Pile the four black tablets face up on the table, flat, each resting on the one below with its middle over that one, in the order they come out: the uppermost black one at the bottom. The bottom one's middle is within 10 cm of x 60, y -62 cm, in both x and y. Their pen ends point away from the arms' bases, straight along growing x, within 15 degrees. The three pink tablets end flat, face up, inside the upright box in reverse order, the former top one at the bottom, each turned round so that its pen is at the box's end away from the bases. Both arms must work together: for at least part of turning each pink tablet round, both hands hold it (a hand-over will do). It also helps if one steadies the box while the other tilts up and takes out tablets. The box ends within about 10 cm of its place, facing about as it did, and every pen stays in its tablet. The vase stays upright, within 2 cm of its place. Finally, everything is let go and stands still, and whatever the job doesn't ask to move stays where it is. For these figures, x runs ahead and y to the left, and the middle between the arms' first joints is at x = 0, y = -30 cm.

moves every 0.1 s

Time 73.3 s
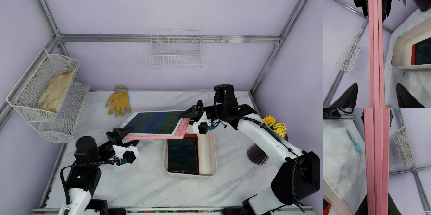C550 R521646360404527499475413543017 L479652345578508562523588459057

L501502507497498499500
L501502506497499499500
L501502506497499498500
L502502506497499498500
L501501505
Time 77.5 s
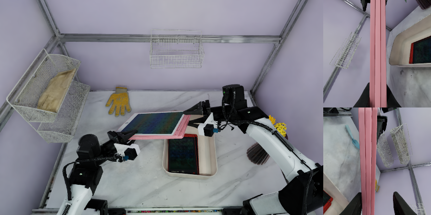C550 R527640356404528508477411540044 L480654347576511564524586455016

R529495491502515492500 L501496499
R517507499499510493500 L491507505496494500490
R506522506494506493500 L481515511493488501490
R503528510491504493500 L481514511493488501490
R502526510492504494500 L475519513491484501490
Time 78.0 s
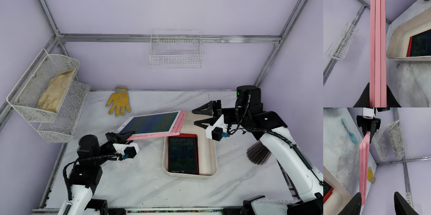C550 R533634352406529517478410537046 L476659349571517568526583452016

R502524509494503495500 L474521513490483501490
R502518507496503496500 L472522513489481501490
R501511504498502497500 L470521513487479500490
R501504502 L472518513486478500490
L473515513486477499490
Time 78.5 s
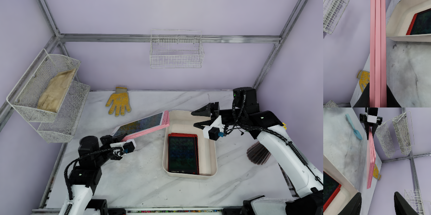C550 R533640354408535518475413543046 L466672354551534579536575444016

L477509513487476500490
L480501514489475500490
L487488515492476500490
L489477517495475500490
L492467519498474500490
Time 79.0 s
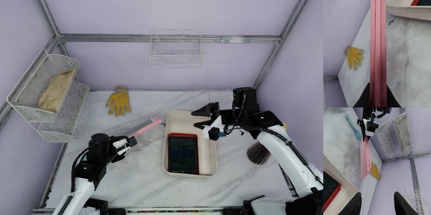C550 R533640354408535518475413542046 L461681355527556578547563438016

L494464519500473500490
L496465517502472500490
L496468515502471500490
L495474511502469501490
L493477510502468502490
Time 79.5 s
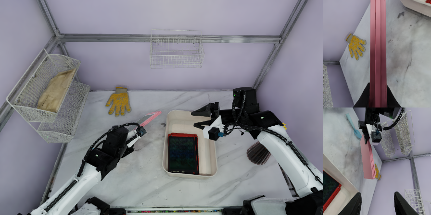C550 R533640354408535518475413542046 L465678358506564577557561444016

L491482507502466503490
L488486504502466504490
L485489501503465505490
L483491499503465507490
L483491498504466508490
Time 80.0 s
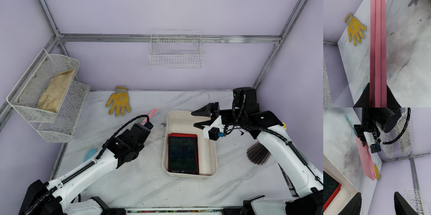C550 R533640354408535518475413542046 L469681358483570569568559457016

L483490497506467510490
L483490496507468512490
L483489495508470514490
L480490495509471517490
L478491494510473520490
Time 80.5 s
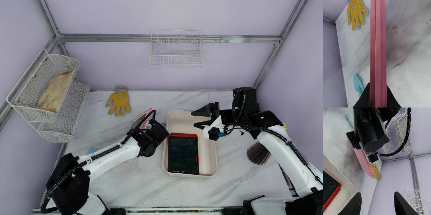C550 R533640354408535518475413542046 L474686357464572559578558477016

L475494495510474523490
L472498494508476526490
L471506494505480528490
L469512492502485528490
L471516490499491525490
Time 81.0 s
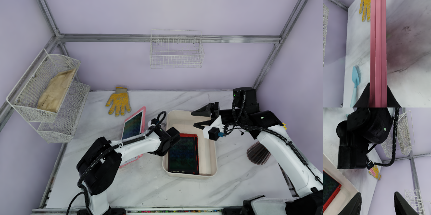C550 R533640354408535518475413542046 L476691360445564554576566499016

L477520489497494518490
L485524489497495512509
L490529488496496507500
R501509497495505496500 L494535488496496503514
R502518494491510491500 L495538486494496501505
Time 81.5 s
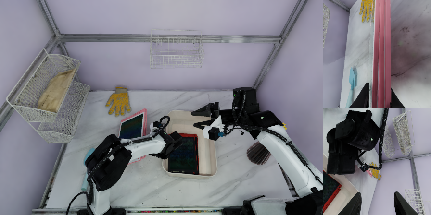C550 R533641354409536519475414544046 L478699361443560556574567504025

R504528490487515486507 L494539486492497501513
R507534484485517483507 L489533485492498503508
R512537482484519481508 L487532484491499499526
R516539482484521480505 L481525483491500501521
R517541483483522480507 L479521483491500498530
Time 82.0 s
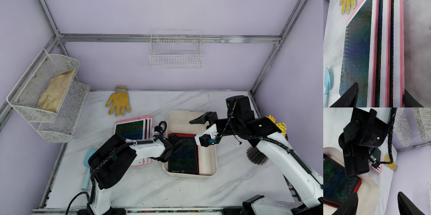C550 R534651348420555525469427561057 L483711361453570555584554503060

R518542484483522480500 L478513486492500495519
R519540487484522480506 L479506485492500492520
R519539488485522479500 L479504484492500492511
R520537487485522479506 L479497479489500494506
R520538486485523479500 L481494472484501496500
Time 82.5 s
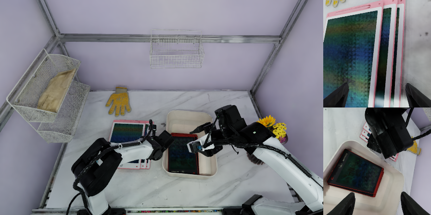C550 R536664343440575527470447579066 L483709362472578556595531504084

R522542483485523478506 L488487471478503497494
R523545480485523478500 L492481472474503497494
R525545480485522478506 L501480478471504496487
R525543481486522478505 L506483479469504495490
R521530488491518483500 L497497473471504501494
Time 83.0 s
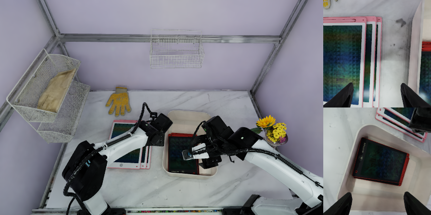C550 R541678335464591522479469593075 L493694366495588548600507497070

R517529491491517483500 L497507470469504502489
R514528495491518482500 L500513469466505502490
R511523496493514485500 L495515471470504504495
R507520502493515485507 L500513472472504502490
R503513508495515487507 L501516469472504503490
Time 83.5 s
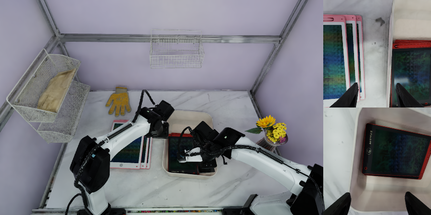C550 R542688334482597515492483598080 L502688367511594533599492491053

R500512510495514488500 L504518471472503503494
R499512509496512489500 L501519475475503504489
R501509507497510490500 L494521475477502506490
R501507507498509491500 L490521476479501508495
R502506506498507492500 L487521477481501509500
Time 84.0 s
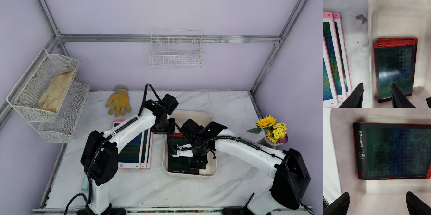C550 R539694339492599510504490599081 L511687369521595524598481488040

R503504504498506493500 L486521477482501510500
R504503503499504493500 L484522477482501510500
R504503503499504493500 L484522478483500511500
R504503503499504493500 L484523478483500511500
R504503502499504493500 L483523478483500511500
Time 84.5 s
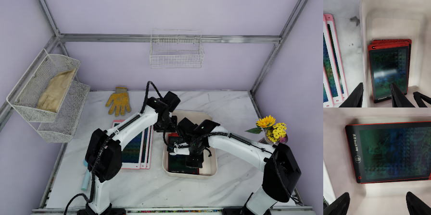C550 R537696341496600507509493599081 L514686371524595522597479487040

R506501501499502494500 L481523477483500511500
R507499499500501494500 L479524475483500512500
R507498498500500495500 L477524475484500512500
R507498498500500495500 L477524475484500513500
R507498498500500495500 L476524475484500513500
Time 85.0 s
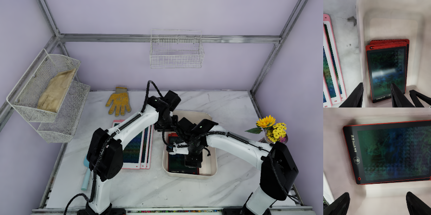C550 R537697341497600507510494599081 L515686371525595520597478487040

R507498498500500495500 L476524475485500513500
R506499498500500496500 L477523475486500512500
R505500498500500497500 L480516477488500510500
R503500499 L483512479490500509500
L485510481491500507500
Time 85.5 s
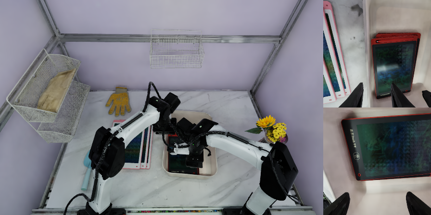C550 R539696341501600507510493599081 L512690368519597514598482489040

L488508485493500506500
L491506489495500504500
L495503494497500503500
L497501497
hold
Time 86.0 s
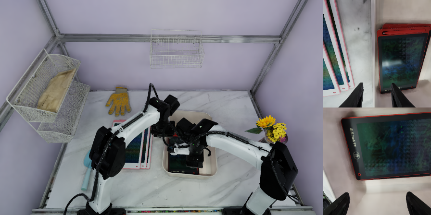C550 R539696341501600507510493599081 L509692364514599508599486490040

hold
L501499502
L501499502
L501499502
L501499502
L501499502
L501499502
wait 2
L503511502500500499494
L505520503500500499494
L505526503
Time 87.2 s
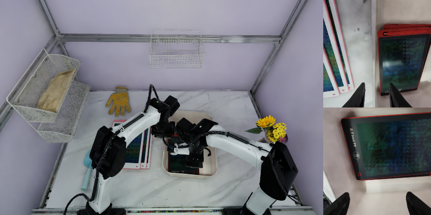C550 R539696341501600507510493599081 L509695365514599508599487490035

L505527503
L506523503
L507518504
L506514503
L505511502
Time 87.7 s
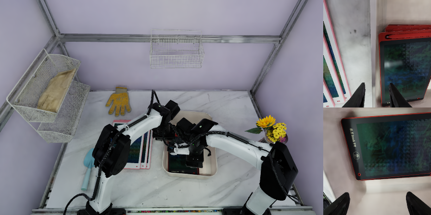C550 R539696341501600507510493599081 L510702366514599507599487490035

L504510501
L504511500
L503512500
L503514499
L502512499
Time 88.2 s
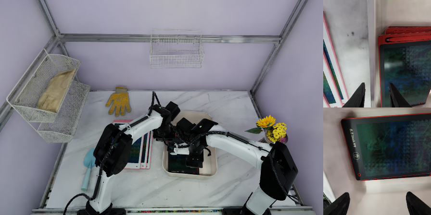C550 R539696341501600507510493599081 L511705367514599508599487490035

L502508499
L502505499
L502504499
L502504498
L501504498
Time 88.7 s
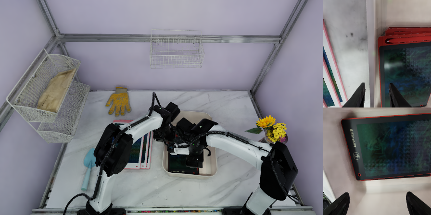C550 R539696341501600507510493599081 L511706367514599508599487490035

L501503498
L500502499
hold
hold
hold
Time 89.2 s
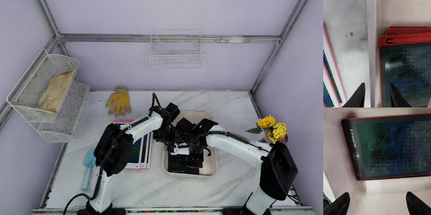C550 R539696341501600507510493599081 L511707367514599508599487490035

hold
hold
L501500499500500500465
L500500499500500500465
L500500499500500500486
hold
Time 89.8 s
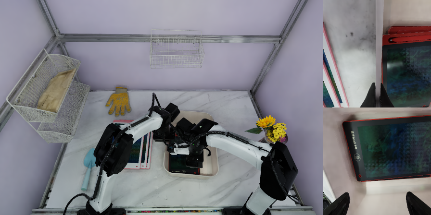C550 R539696341501600507510493599081 L511707367514599508599487490005

hold
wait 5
R495500496500498500500 L493499493500498500496
R489500491500496500500 L486499487500495500496
R490500492500496500500 L487499487500496500496
R490500492500497500500 L483499486499495501496
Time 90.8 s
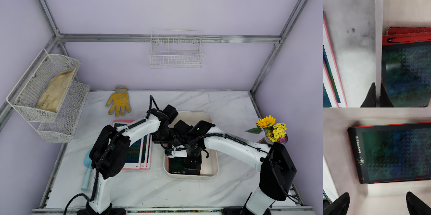C550 R536696338500600507506493600081 L510707365517598510598484493004

R492500494500498499500 L481499485498496502496
R491500494500497499500 L478499483498496503496
R494500495 L481499485498498504496
R497500496 L482499486497498504496
R498500496500500499500 L483499487497499504496
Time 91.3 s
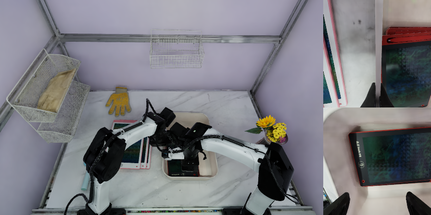C550 R533696336500600507502493600081 L507707362518598512598482497004

R497500496500499499500 L482498486497499504496
R498500495 L481499486497499504496
R498500496500499499500 L480499485497499504497
R497500496 L480498485497498504497
R498500497 L482498488497499505497
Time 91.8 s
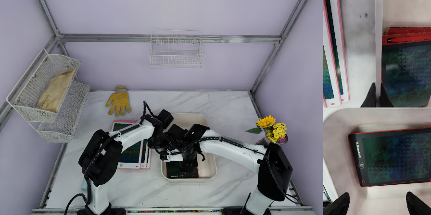C550 R531696335500600507500493600081 L505707359518598512598482500004

L484498490497500505497
R502501499 L486498492497500505497
R502500500 L486498492497500504497
R502500500 L486498492497500504497
R502501500 L486498492497500504497
R503500500 L486498492497500504497
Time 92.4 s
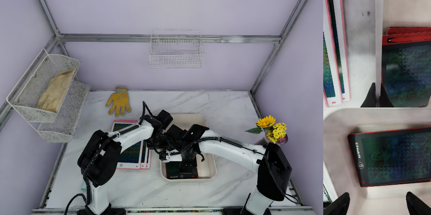C550 R530696334500600507500493600081 L504707358518598512598482500004

R503500500 L488499493497501504497
R503500500 L490499494498501504497
R502500500 L493499495498501503496
L495499495499501503496
L496500496
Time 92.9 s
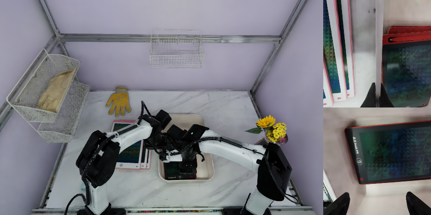C550 R531696334500600507500493600081 L502707357516598511599484501004

L497500497
L499501499
hold
hold
R506497487498499504485 L500501500500500501517
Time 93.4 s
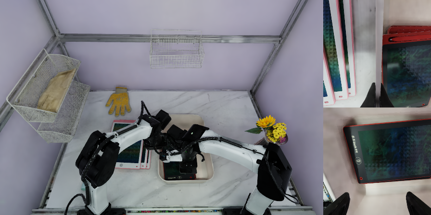C550 R531697334500600507500493600078 L501706357514598510599486501006

R513494473495499508485 L500501500500500501517
R515492470495499509492 L502500503501500499513
R513490465494499513478 L510499509503500495500
R511493462493499515478 L510499509503499495500
R513499460492499514488 L510499509503499495500
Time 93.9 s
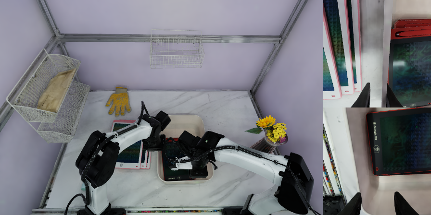C550 R538695324494600502500498600046 L498707355510599507599490500020

R507512467493500514493 L510499516504499495510
R501524475495500513493 L509499522505499496510
R498528482496499511495 L509499524505499496506
R493532492498499509500 L508499534506499497500
R487533500500499510500 L508498543507499497500
